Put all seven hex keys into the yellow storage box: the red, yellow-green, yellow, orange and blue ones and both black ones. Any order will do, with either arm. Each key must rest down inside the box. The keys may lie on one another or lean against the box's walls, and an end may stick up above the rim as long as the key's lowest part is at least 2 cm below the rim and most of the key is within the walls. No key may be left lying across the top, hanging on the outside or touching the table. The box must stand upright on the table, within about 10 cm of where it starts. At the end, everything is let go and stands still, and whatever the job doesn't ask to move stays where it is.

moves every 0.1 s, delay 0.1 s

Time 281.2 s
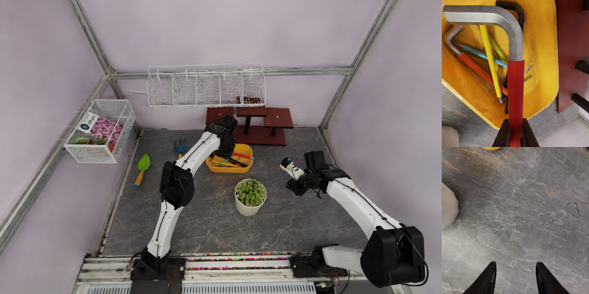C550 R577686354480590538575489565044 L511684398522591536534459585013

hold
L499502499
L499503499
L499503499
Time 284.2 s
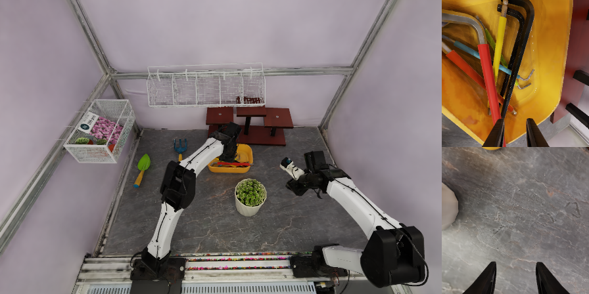C550 R577686354480590538575489565044 L513686399518588543523453585035

L452485475496498505510
L448496478496498506500
L450503481497499506500
L454505482498500506500
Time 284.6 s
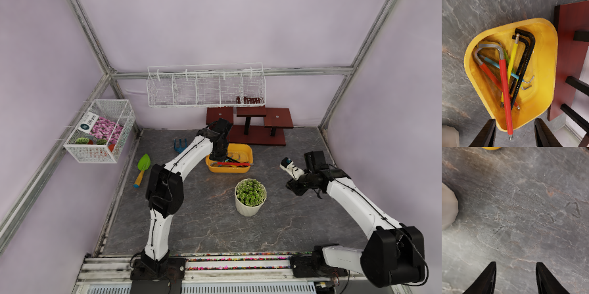C550 R577686354480590538575489565044 L498681392513590542521456588044

L457506484500500505500
L462505487501500504500
L467505490501501503500
L474505493501501503500
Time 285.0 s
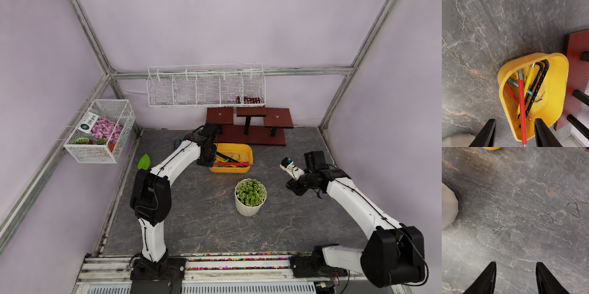C550 R577686354480590538575489565044 L485682386509591541520458588044

L479505495
L484508495
L486509496
L488509496
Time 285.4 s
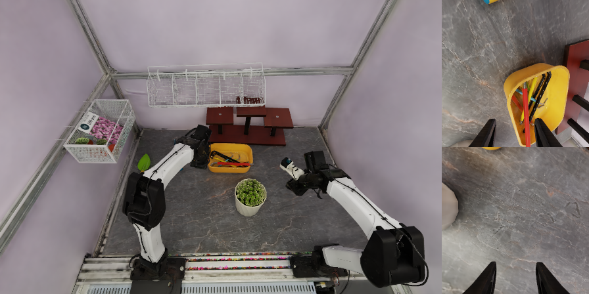C550 R577686354480590538575489565044 L480683385508590542520457588044

L490509496
L491508496
L491508496500501501500
L491508496
